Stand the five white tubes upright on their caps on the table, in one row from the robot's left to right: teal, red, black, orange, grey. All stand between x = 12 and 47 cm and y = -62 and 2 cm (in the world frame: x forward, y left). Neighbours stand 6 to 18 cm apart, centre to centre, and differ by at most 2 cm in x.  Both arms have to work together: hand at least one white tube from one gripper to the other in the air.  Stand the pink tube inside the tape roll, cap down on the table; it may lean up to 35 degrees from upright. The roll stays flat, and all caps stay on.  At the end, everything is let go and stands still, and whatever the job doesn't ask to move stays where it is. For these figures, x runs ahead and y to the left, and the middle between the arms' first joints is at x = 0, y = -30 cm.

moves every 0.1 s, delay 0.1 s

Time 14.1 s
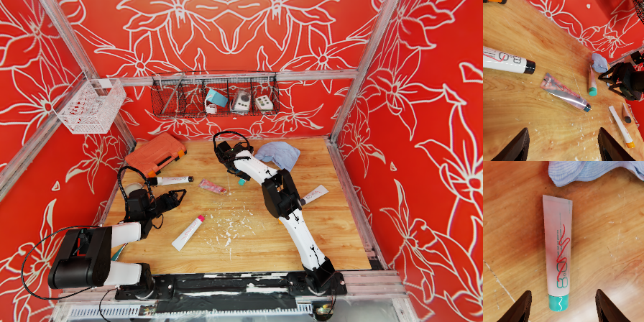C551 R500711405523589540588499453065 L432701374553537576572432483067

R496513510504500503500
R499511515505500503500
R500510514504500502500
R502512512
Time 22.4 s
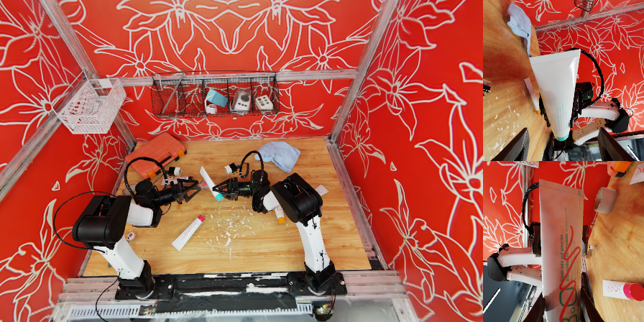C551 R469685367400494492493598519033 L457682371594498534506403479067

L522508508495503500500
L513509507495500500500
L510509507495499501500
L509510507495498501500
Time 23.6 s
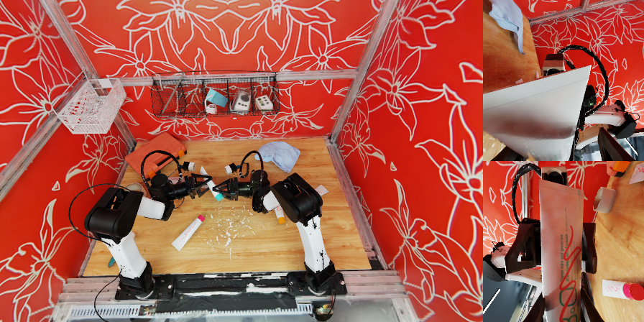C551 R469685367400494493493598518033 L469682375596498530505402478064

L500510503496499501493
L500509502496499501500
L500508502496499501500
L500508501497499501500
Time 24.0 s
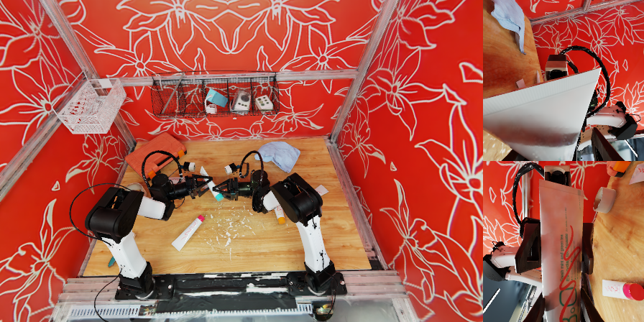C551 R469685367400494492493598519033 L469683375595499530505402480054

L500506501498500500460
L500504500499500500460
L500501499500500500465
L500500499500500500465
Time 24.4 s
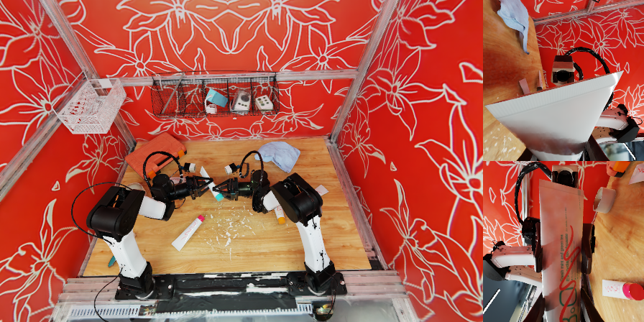C551 R469685367400494493493598518033 L469684376595500531505402483037

L500500499500500500465
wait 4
R500499500500500500534
R500499500500500500534
R500499500500500500529
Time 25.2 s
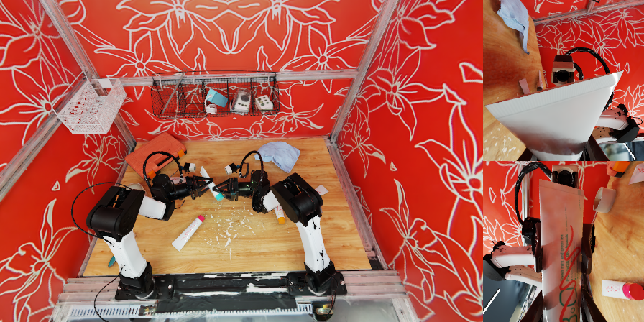C551 R469685367400494493493598518050 L469684376595500531505402483037

hold
hold
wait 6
R508500501499501499500
R517501502499503498500
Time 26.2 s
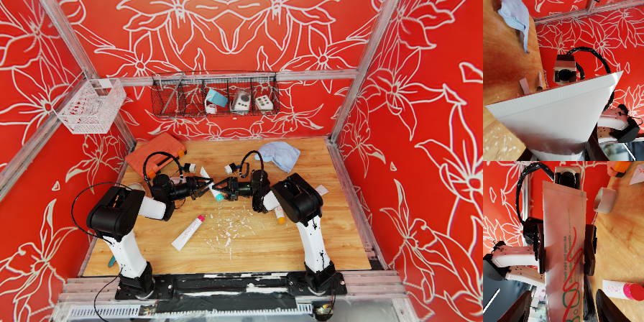C551 R469685367400494493493598519065 L469684376595500531506402483037

R529504504498505494500 L497499500503499501490
R539508509497508490500 L495499499505498502490
R536511509497508489500 L494499499505497503490
R536517507496507485500 L487499499510494506490
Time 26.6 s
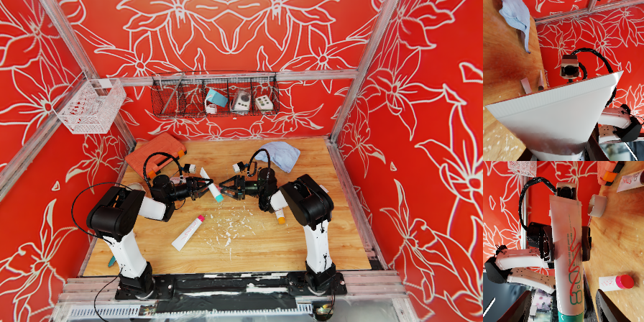C551 R478683369400499500499598518065 L469685375595501531507402482037

R536526505494506481500 L480498500516492508490
R527526502493504484500 L481498502514493507490
R528529500492503481500 L477500504516491509490
R528532499491503478500 L475502503518490511490
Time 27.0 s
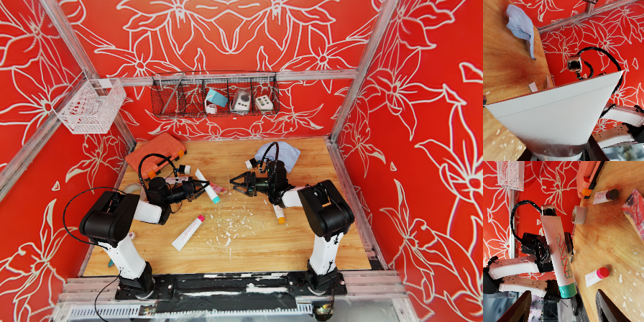C551 R489685372401513509514598516065 L465686374593503537514405472037

R532530500491503475500 L469503502520489513490
R535526501492503474500 L466503503522489515490
R535528498491501472500 L465504503522490517490
R534531493489499471500 L466506502522490518490
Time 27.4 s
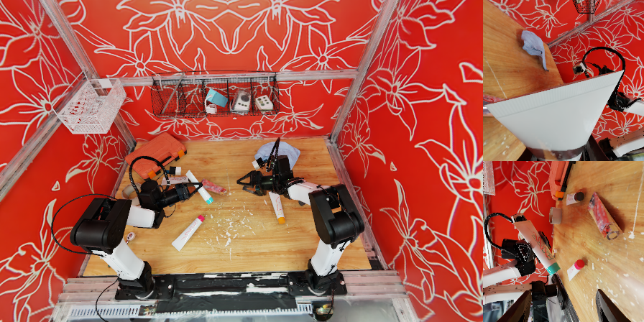C551 R498689375408537513538592510065 L454687375587507549532416457037

R534531490488498471500 L466507501522491519490
R534530489488497471500 L466508501521492519490
R534531488487496471500 L466508501520492520490
R534533488485495472500 L466508501520493521490
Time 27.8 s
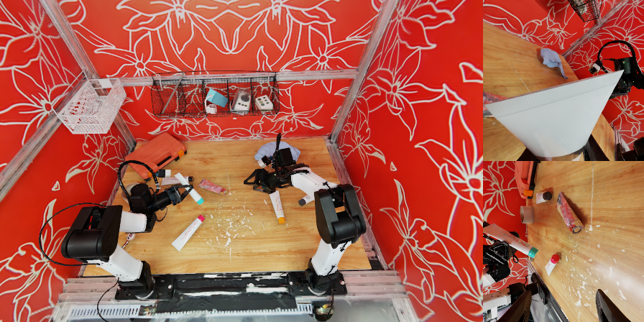C551 R506692376419557512558581508065 L445690375580511558548430447037

R534534488484495472500 L467508500519493522490
R535533487484495472500 L467509500519494522490
R535530487485494472500 L467510500517494523490
R535527487485494472500 L468511500517494523490
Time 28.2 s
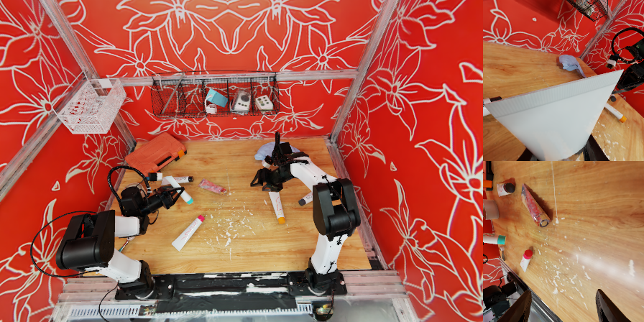C551 R514696376436577505577564505065 L434692375572516567565453441037

R535526488485494472500 L471510499515495523490
R536525487484494472500 L473511499514496522490
R535525486483493472500 L476510499512496520490
R534524486483493473500 L479510499510497518490
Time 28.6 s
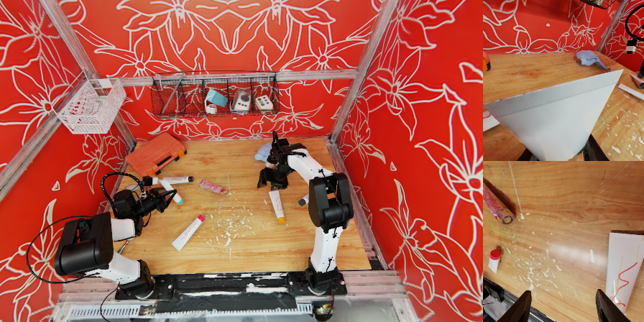C551 R523700378457590498590543505065 L425695375564521574577477440037

R534523486483492473500 L484510499508497516490
R534522485483492473500 L486509499507498514490
R529521484484492475500 L490508499506498512490
R523520483484493477500 L491508500504498509490
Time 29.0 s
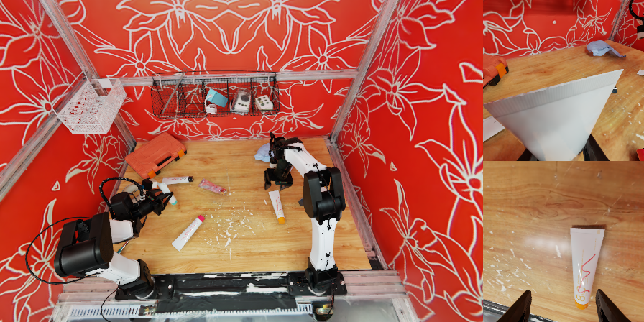C551 R532704379481598489598520508065 L420698375558524578581494441037

R516518483486494482500 L494511500503498506490
R511516485487495486500 L495513501502499504490
R508513485489497490500 L496511501
R505510487490498493500 L496506502
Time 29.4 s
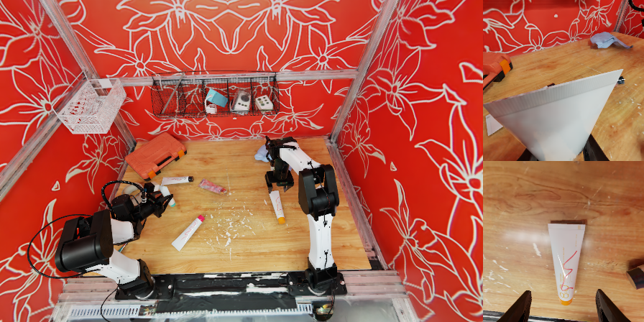C551 R535707377496598483599506511065 L419702375556527578581499442037

R503509487491498495500 L497503502503499501490
R502509488491499496500 L497503502
R501510488491499497500 L497504501
R501508490492499498500 L497503502
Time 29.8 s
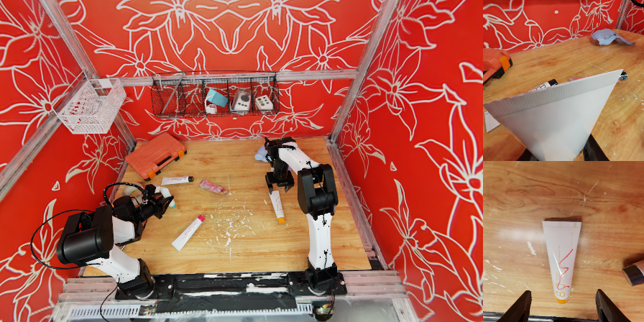C551 R536708376500598480599503512065 L419705375555527579582500442037

R501505493495500498500 L498504502
R501500496 L498505501
R500499499 L498503501
L498504500
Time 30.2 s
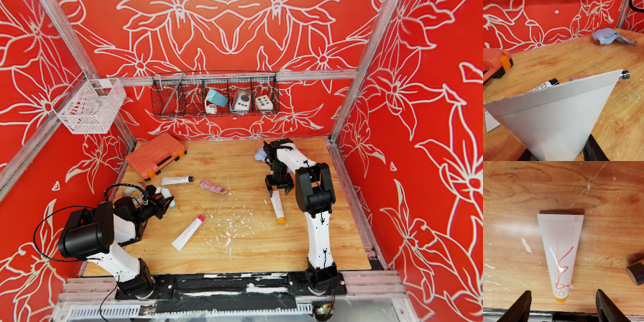C551 R537709374502597474599502513065 L419706375555526579582502443037

L498505500
L499506499
L499506499
L499506498
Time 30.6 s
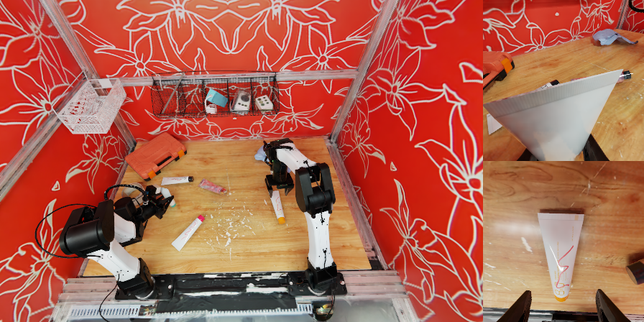C551 R536709374502597474599502513065 L418706376555525580582504443037

L499506498
L499506498
L499506498
L499506498497500498490
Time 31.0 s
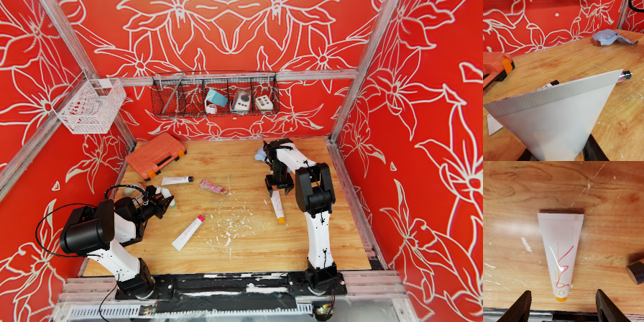C551 R536709374502597474599501513065 L418706376555525580582504442037

L499506498497500498490
L499505498497500499490
L499505498497500499490
L499505499497499499490
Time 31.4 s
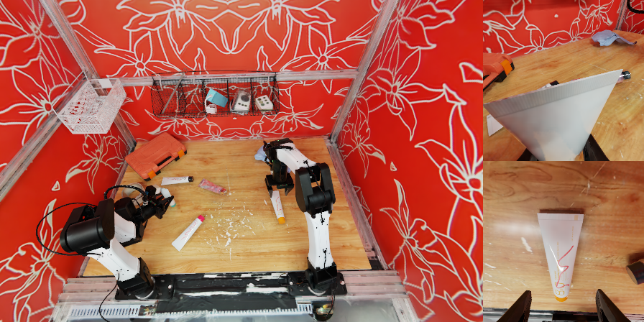C551 R536709374502597474599501513065 L418706376556524580581504442037

L499505499497499499490
L499505499497499499490
L499505499497499499490
L500505499497499499490
L500505499
L500504499
L500502499499500500531
L500500500500500500531
L500499500501501500526
L501489503506501502500
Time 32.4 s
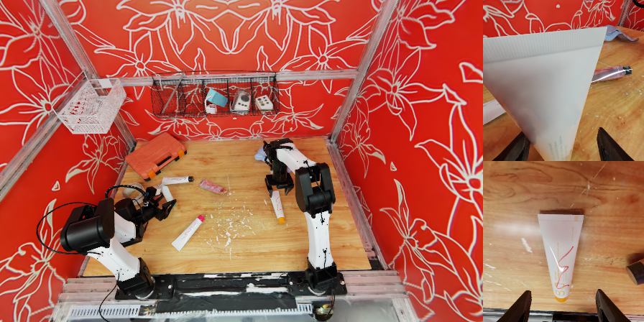C551 R536709374502597475599501513065 L418710374555529579582498443066

L501483505509502502500
L501482505510502503500
L498478501509500501500
L495474496508498499500
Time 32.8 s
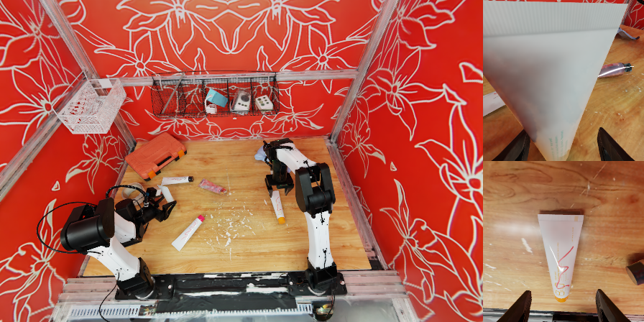C551 R536709374502597475599501513065 L418711374555530578583496444066

L492465489504493495500
L492458485501490491500
L494454484498488488500
L495458485494486486500
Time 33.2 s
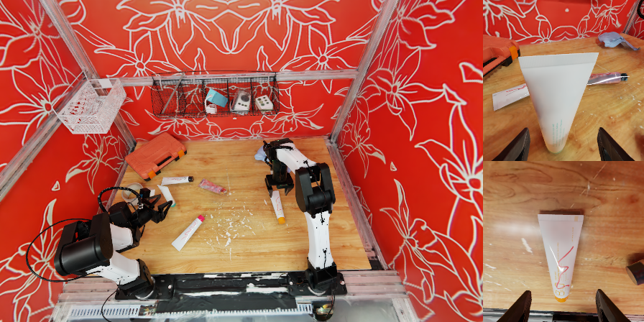C551 R536709374502597475599501513065 L415701369548526584588491453066

L497465487489485484500
L498470489486484482500
L499471494484483482500
L500467500485483482500
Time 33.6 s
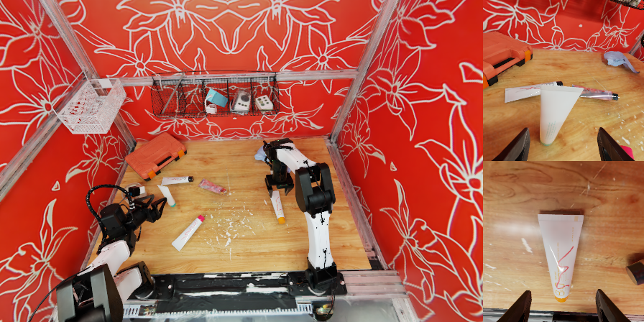C551 R536709374502597475599501513065 L414692364539529587591475467066

L501465503486482484500
L500466505486481484500
L499466507487481485500
L498465510488480486500
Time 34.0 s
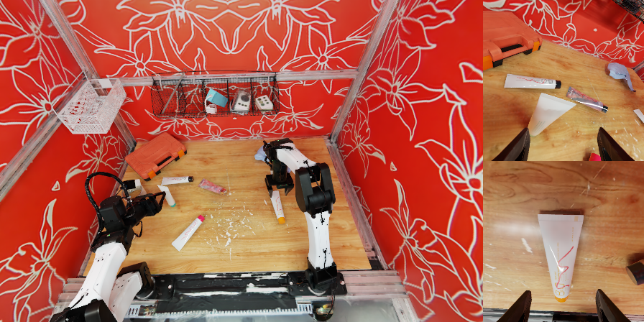C551 R536709374502597475599501513065 L415685364531539587589456488066

L498465513489480487500
L498466515490480487500
L498468517490480487500
L498470519490480488500
